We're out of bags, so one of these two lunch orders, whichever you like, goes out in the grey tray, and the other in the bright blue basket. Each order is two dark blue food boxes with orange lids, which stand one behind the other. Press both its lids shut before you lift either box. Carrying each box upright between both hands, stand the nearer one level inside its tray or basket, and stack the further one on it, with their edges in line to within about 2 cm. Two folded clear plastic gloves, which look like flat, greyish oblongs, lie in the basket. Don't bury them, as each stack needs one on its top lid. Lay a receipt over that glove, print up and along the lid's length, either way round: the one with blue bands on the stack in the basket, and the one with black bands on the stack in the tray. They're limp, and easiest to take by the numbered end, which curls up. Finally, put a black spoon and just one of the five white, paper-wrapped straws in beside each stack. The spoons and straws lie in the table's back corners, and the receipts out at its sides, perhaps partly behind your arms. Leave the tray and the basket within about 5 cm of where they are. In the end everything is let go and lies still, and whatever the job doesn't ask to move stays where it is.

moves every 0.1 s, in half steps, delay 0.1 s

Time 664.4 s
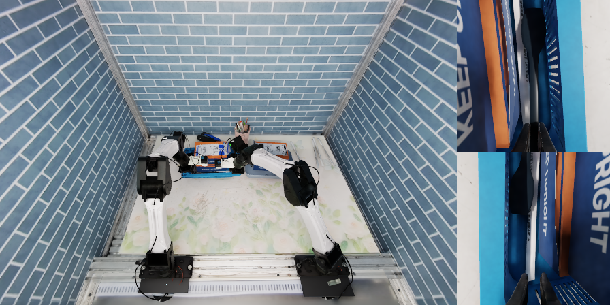C550 R499706392463589527491467594013 L452709389537593505497507400006

hold
R503472497 L498498499500498500514
R505448495 L498498499500500500509
R524428488 L500496500502500501507
R539406483 L502496501
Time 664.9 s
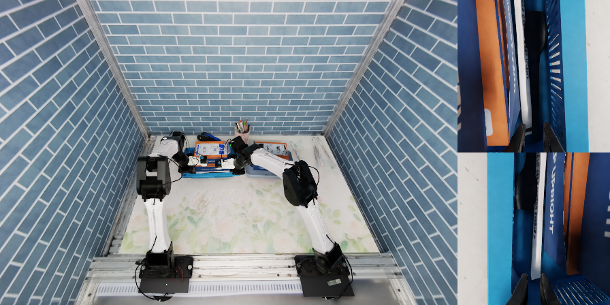C550 R500707391465590525490470595013 L451709389536593505498506400016

R543400484507500504500 L502496499
R551394480509498504500 L497468495
R549400480511498505500 L491444494
R536428480507496504500 L477428486
R520448489508496502500 L466418481
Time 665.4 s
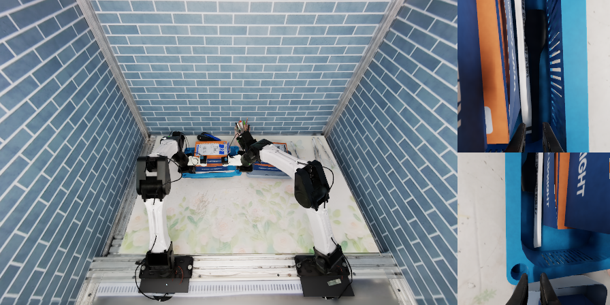C550 R509696387465590525493471595013 L450708389536593505499506400015

R505460497507494504500 L463418476
R501466496508494502500 L469422475
R501466496508494502500 L486438482504506499500
R501464498508496502500 L492448483502506499500
R501466498507496504500 L491452485504506499500
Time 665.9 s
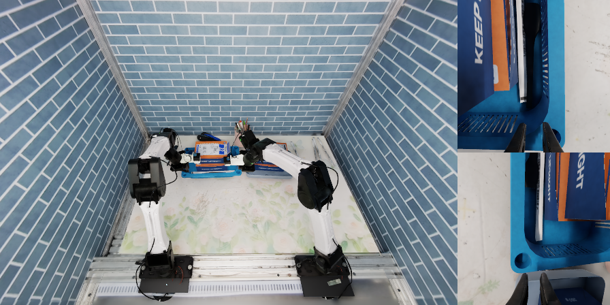C550 R510694386465590525492471595013 L443700386536593505501505400015

R498470499507498504500 L488452484504506499500
R498482501 L487450486506506500500
R497496503 L489450487506506500500
R497504503 L491452487506506500500
R497506503 L491452487504506499500
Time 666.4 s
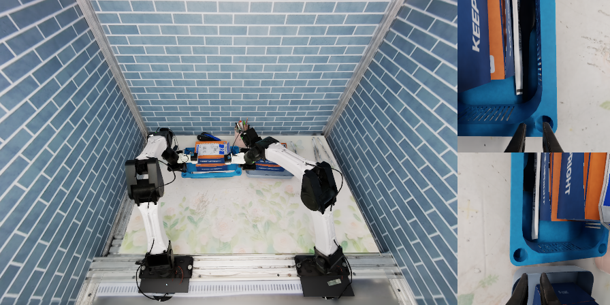C550 R510689386463589527491468594013 L440698385536593505501505400015

R497506503 L493454488504506499500
R498506501 L498458491506506500500
R499506502 L502460492506506500500
R500506500 L503462495506506500500
R500506500 L503464495506506500500
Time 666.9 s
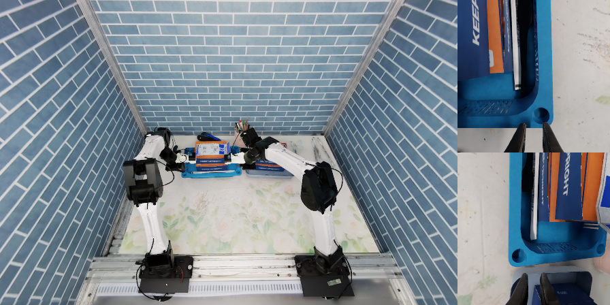C550 R510689387463588528491467594013 L439697384536593505501505400015

R500506500 L503466495504504499500
R500506500 L503468497504504499500
R500506500 L502476499
R500506500 L502490499
R500506500 L503500497
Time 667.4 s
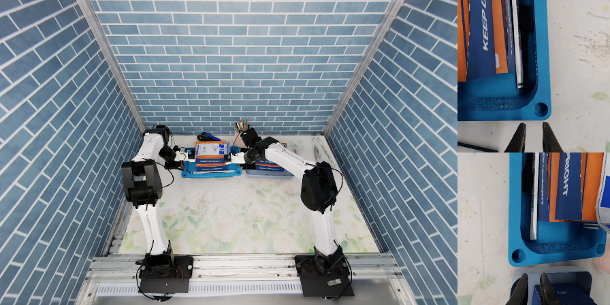C550 R510689387463588528491467594013 L439692383536593507499507400015

R500506500 L502504499
R500506500 L504504501
R500506500 L504504501
R500506500 L502504501
R500506500 L502504501
R500506500 L504504501
R500504500 L502504501
L502504501
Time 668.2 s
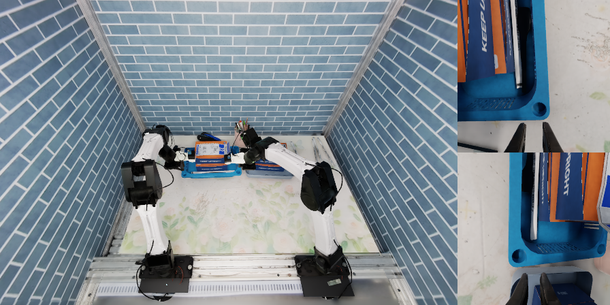C550 R510690387463589528491467594013 L439692383536593506498507400015

L502504501
L501504502
L499504502
L500504500
L499504502
L499504502
L500504500
L499504502
R527486491499512502500 L494506509502490499500
R552474483497522505500 L485508517503480495500
R550472482498522506500 L486510513502480494500
R561438489503528511500 L479508515502474494500
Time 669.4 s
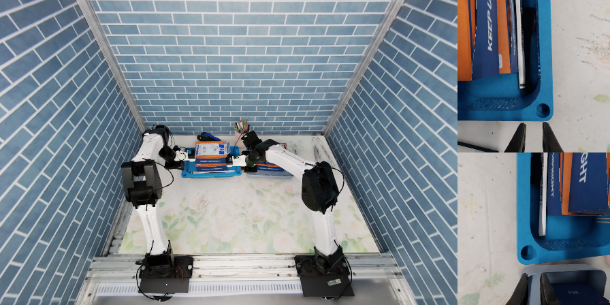C550 R514693384465591525494472596013 L439692384537593509502508400015

R563420489509534515500 L477506519502470494500
R568424485507536514500 L478506519502468492500
R578430487504540516505 L476506523504464493500
R581436492504542516505 L473506524504462491500
R579448492503538513500 L475500525506464493500
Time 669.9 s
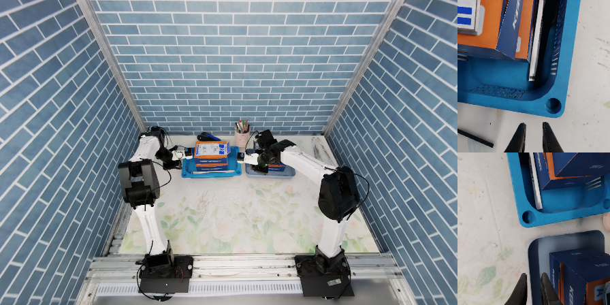C550 R527685380466589531514473595016 L435695387538591515520508402015

R580452494505538514500 L474494528508462492505
R581454498505540514500 L474492530508462492505
R579458500505538514500 L476490529510464494500
R581462507505538514506 L474486530510464494500
R582466509504538516506 L474486530510462492500
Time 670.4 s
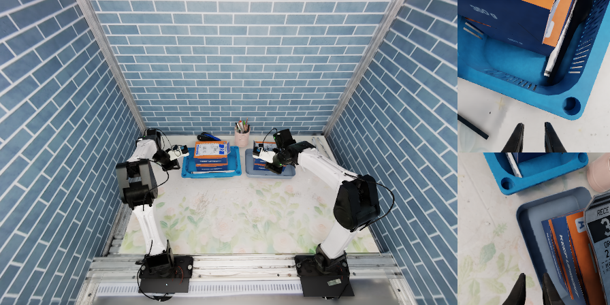C550 R544681380469588537538476589019 L431698391538590523540506409019

R579470508504536516500 L473482532512464493500
R580472509506536516500 L471482532512462493500
R580470510506534516500 L469480533512462495500
R576470511507534514500 L471478534512464495500
R578474516509534515506 L468478535514462495505
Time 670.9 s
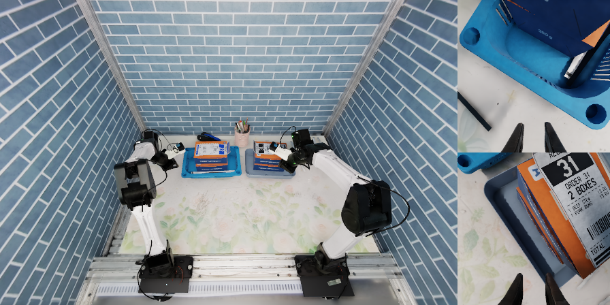C550 R563680382474587543561480577023 L426700395536587533560505420019

R577480514506536516506 L466482535514460495505
R573482513507534514500 L467482531512462495500
R571488521509534515500 L464480534513460497500
R570496524509536515500 L461478537513458497500
R562500524509532515500 L462482534513462499500
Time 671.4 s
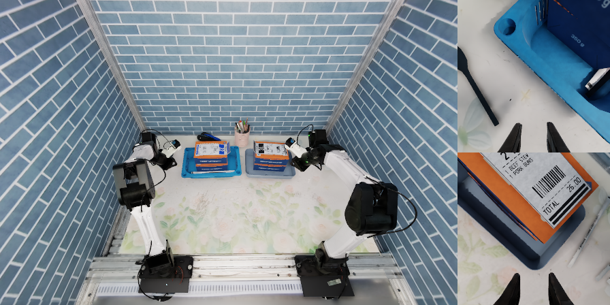C550 R578682385478585547577485563029 L423702399533585541574503433024

R560512532509534515500 L457480536513460499500
R558528538506536516500 L454482535512458501500
R552536538504534516500 L454484534512460501500
R553544541504534516500 L454488534512458501505
R552544545507536514500 L454488534512458501505
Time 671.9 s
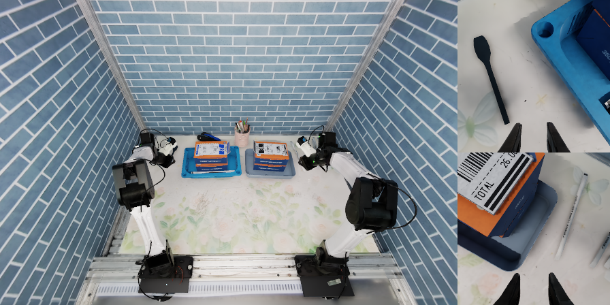C550 R591689391484584552590491543029 L419702404527583550587501451026

R550542546507536514500 L454488534512458501500
R552548547507536512500 L452494535510458501500
R552546545507536512500 L452500535510460501500
R551542542510534509500 L455506532510462501500
R542530536509528506500 L458512526508466502500
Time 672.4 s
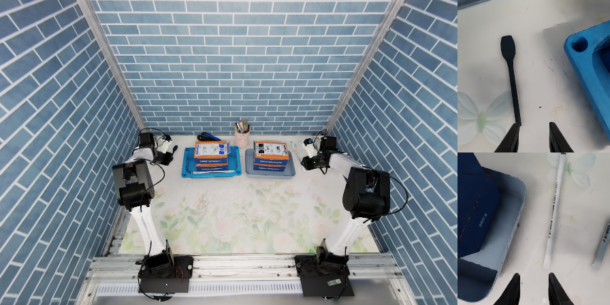C550 R599699397487583554597498526029 L415702408520580556595499468028

R530526526509520504500 L464528520505474503500
R520522520508514502500 L469536515503480505500
R517522515508510500500 L472540511503484505500
R514520510506508500500 L475536510503486505500
R514518510504508499500 L476528512505488505500
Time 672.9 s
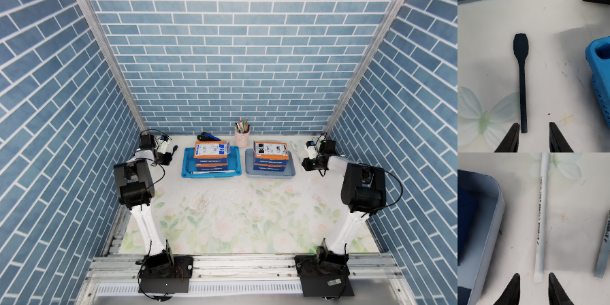C550 R602706400489582557598501517029 L413706410516579559597497478028

R514514510504508499500 L476524512504490507500
R512514509505508497500 L476522512504490507500
R513514505505508497500 L477524510504490507500
R513514505504506499500 L477526509502490507500
R511510505504506499500 L478522507502490507500
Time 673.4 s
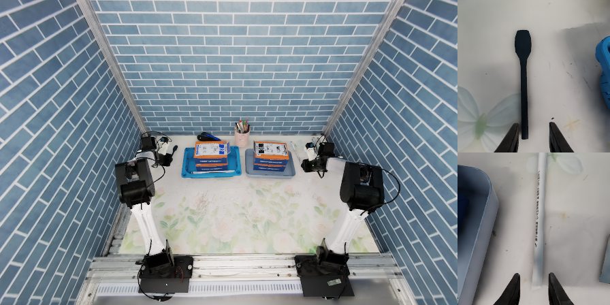C550 R603710401490581557599501516029 L412709411515579559598497479028

R511504505504506499500 L478516507502492507500
R509500504504506499500 L480510507504492507500
R509498504502506499500 L480510507504492507500
R510498503 L480510505502492507500
R508498500 L480510505502492507500
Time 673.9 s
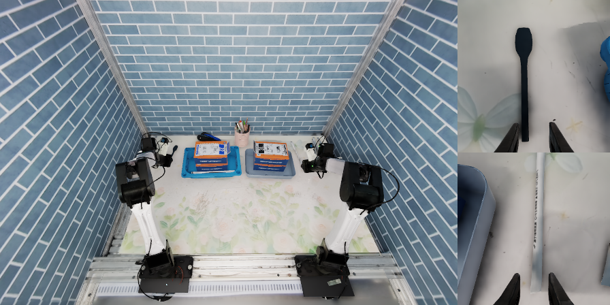C550 R603711401490581558599501515029 L412710411514579560598498480028

R506500500 L483508504503494505500
R504500499 L487508503501494504500
L491504502
L496500501
hold
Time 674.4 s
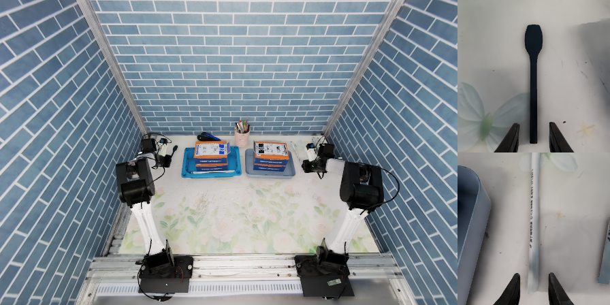C550 R604711401492581558599500513029 L409711411510579561599501484028

hold
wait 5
R493508502502504501500 L502508501
R486520505502510501500 L501518502
R486526505500508500500 L501526502
R490528506 L502534501
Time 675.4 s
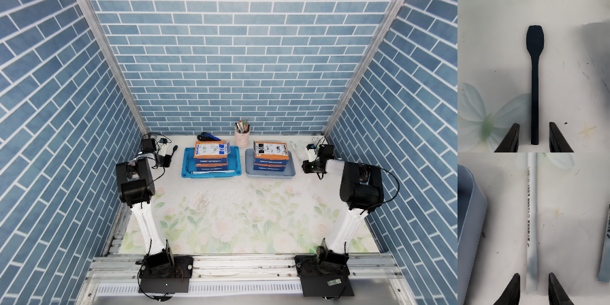C550 R605712401494581559599500510029 L409712411509579561599501484028

R490526508 L502534501
R493526504 L502528501
R493518504 L501514504
R491514502 L501508504
R491508504 L501504504
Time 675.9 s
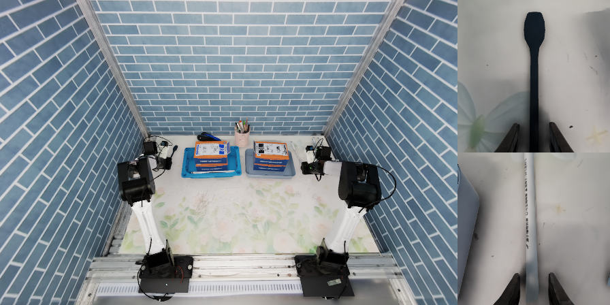C550 R604716401495581559600500508029 L409716411509579560599501484028

R491508502 L501504502
R491508502 L502506501
R491508502 L502506501
R491508502 L502506501
R494506500 L502506499
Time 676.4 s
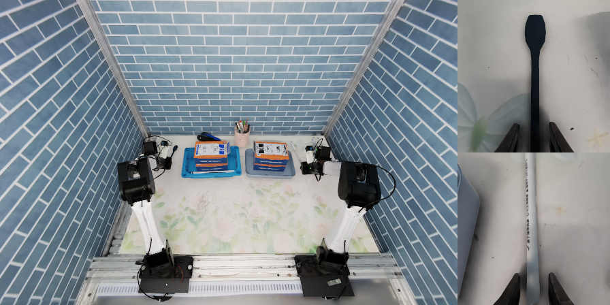C550 R604716402495581559600500508029 L409716412509579561599501484028

R498502501500500500472 L502504499501502498471
R500502500500500500472 L501504498500502500471
R501502498500500500489 L501504498500502500490
L501504496498502499494
L501504496498500499494
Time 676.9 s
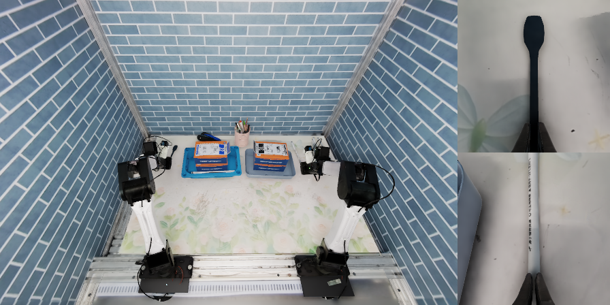C550 R603716402495580559600500509005 L409716412509578562599501484006

L501504496498500499494
R501478498 L501480496
R499454496 L501456496
R499430496 L502432494
R499408496 L502410494
R501414502 L501412496
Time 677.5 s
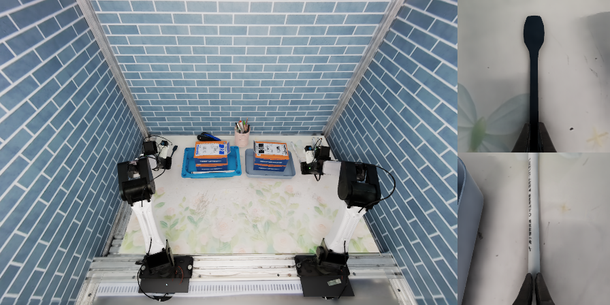C550 R603715401495582557600501509005 L409716411510579560599500484006

R502428509506500500496 L498418506
R502448507506500500496 L497430512510500503494
R501458504 L496436514510500503494
R502456509507500498496 L496436515512500503494
R501456511509500498496 L495434517512500503494
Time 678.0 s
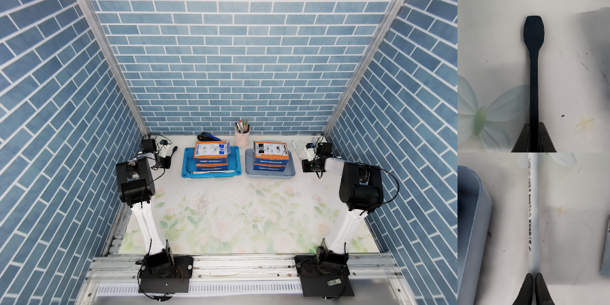C550 R603710400494583556600501509005 L410713409511582556599498484006

R503456513509500498496 L495438519514500504494
R501464513509500498496 L496454515512500503494
R500480508 L498480506
hold
R499506498 L500510500
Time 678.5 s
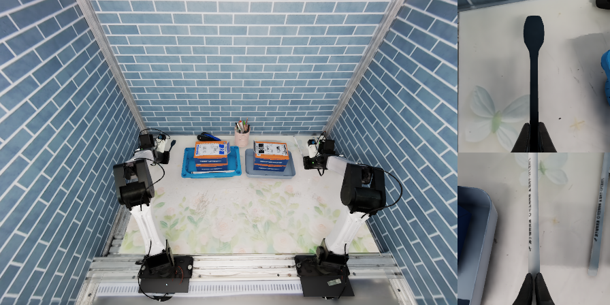C550 R603704402495580560600500508005 L409704411509578562599501484006

R499506498 L500510500
R499506498 L500510500
R499506498 L500510500
R501506498 L500510500
R501506498 L500510500
R501506498 L500510500
R501506498 L500510500
R501506498 L501510498
R501506498 L501510498
R501506498 L501512498
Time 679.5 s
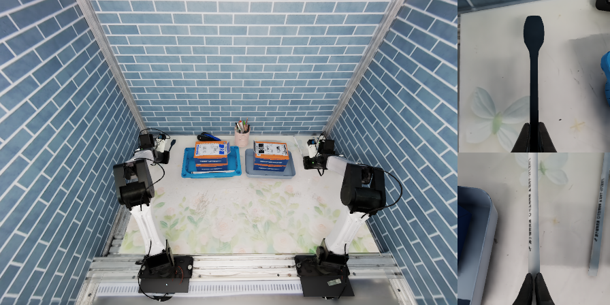C550 R603704402495580559600500508005 L409704412509578562599501484006

R501506498 L501512496
R501506498 L501510496
R501506498 L501506498
R501506498 L501504498
R501504498 L501504498
L501504498
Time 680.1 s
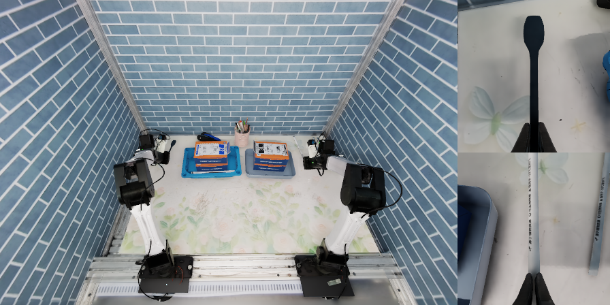C550 R603704402495580559600500508005 L409705412509578562599501484006

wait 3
R512478476497490497496 L522476493500510500494
R525454451495478497496 L544448491499520502494
R533424422491462494496 L566414484501532504494
R538392400492452490496 L579374481504542507494
R518412424496458493496 L566372492511534507494
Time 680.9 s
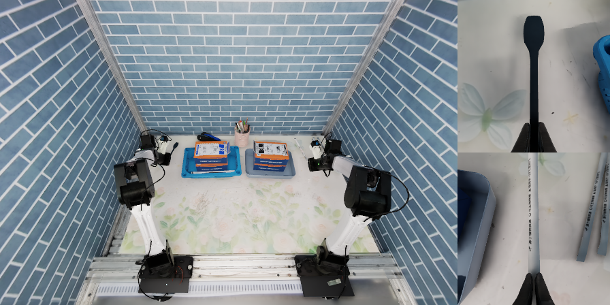C550 R610698393492583556598498518005 L415704409515581556597499475006

R506412423494452492496 L568352493514536508494
R506412415489448493496 L570358483511538507494
R513400396487440493496 L585358475508546508494
R524382384490438491496 L597352467508550508494
R505410410493452496496 L578384469506538508494
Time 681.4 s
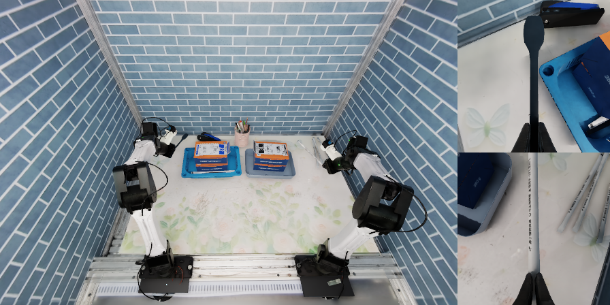C550 R618681379484586549590492542005 L427682409526578557588505453006

R485422405490448499496 L587396461507538506494
R476428395485444500496 L596408455504542507494
R461432397487444501496 L607418455505544505494
R449440402491446502496 L610420458509542506494
R429458407491450504496 L606432457509538504494
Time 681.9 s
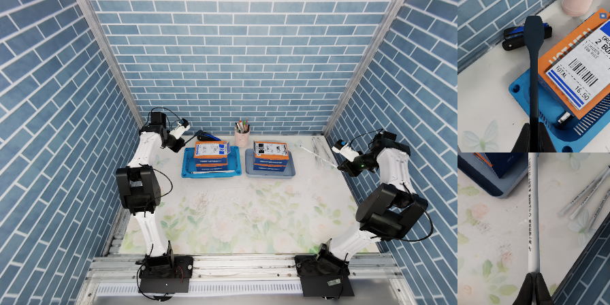C550 R620669365477589539576491565005 L444671405536578550574508434006

R415478439494450507496 L598442457509534504494
R409496470498452508496 L595444461514534504494
R401516491499454510496 L594446463514532504494
R409532509497458510496 L594450463514532502494
R422536523500462508496 L593456462512532501494
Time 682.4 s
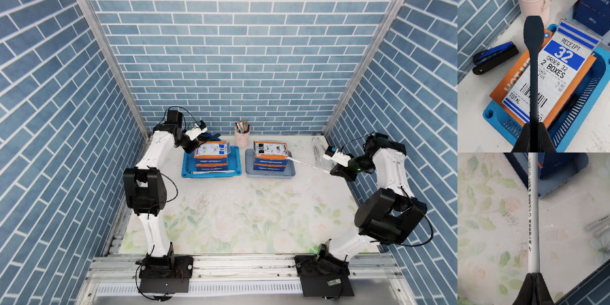C550 R607669360468590530557494582005 L461669401543578544561511421006

R430538540502462509496 L591460462512530501494
R447536530499472510496 L564462469510522501494
R449540530497474510496 L566464470510524501494
R448538534499472510496 L570466471512526501494
R438544542499468510497 L583470468512528501494
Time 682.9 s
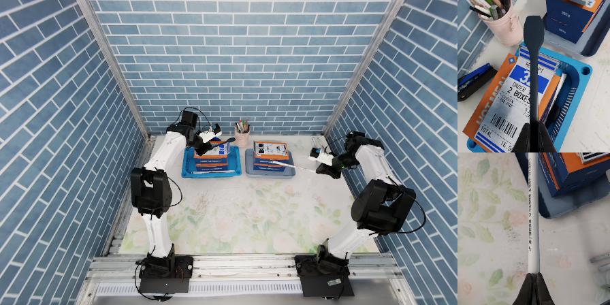C550 R597677368462589524540493591005 L476669397549578539547513413006

R448534532499472510496 L567470474510524501494
R451526537502474509496 L570480477510526501494
R449520545504472509496 L569488481513526499494
R441528553504468509496 L577496481513528499494
R447526538501472511496 L563498487510524501494
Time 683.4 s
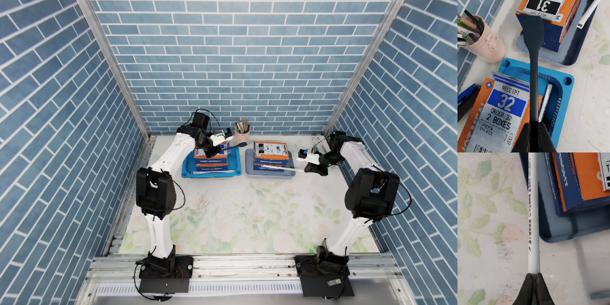C550 R588686376457589517525494597005 L489668392553577534534517408006

R451526529499474510497 L570516483508526500494
R456520528499476510496 L571528481506528500494
R451522537500474508497 L579532481508530500494
R457516522498478508496 L582540478508532500494
R470506503496486509496 L580542477508532500494
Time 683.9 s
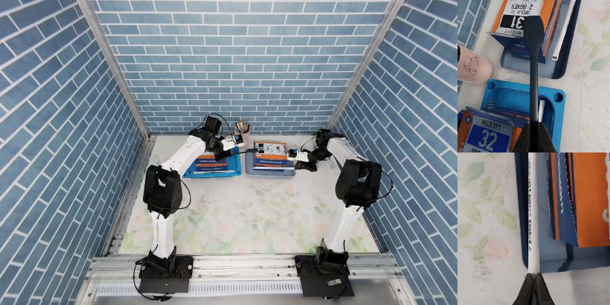C550 R581694385454588511510493599005 L502674390557577528520520404006

R484494492496492509496 L569538481508530500494
R488488491498494508496 L555528485508524500494
R488488491496496507496 L547520487509520498494
R488490489496496507497 L540514488507518498494
R490490489496496507497 L537510487505516497494
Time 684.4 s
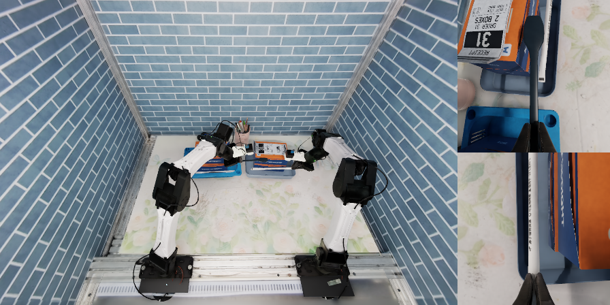C550 R579695386453587510507492599005 L512683387560577522506523403006

R494494490495498505496 L532510488504514499494
R496498493 L528508489504514499494
R497502495 L528504489504512499494
R499506496 L526504488502512499494
R501506498 L528502489502512499494
